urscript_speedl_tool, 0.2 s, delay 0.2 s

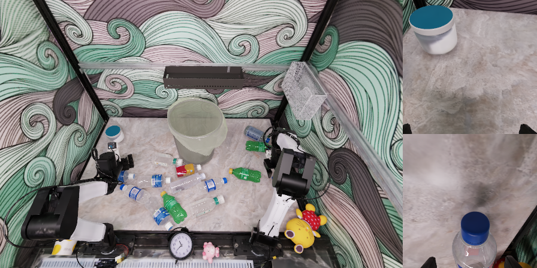R 368 810 419, 16 95 -27, 99 -13 11, 58. L -410 785 507, -17 48 86, 98 3 18, 94. Camera 879, 0 76 64, 100 0 0

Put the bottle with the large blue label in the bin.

speedl(in_tool([-0.002, -0.001, 0.046, -0.02, 0.02, 0.00]), a=5) # right
rq_move(100) # right
speedl(in_tool([0.000, 0.000, 0.000, 0.00, 0.00, 0.00]), a=5) # left
rq_move(0) # left
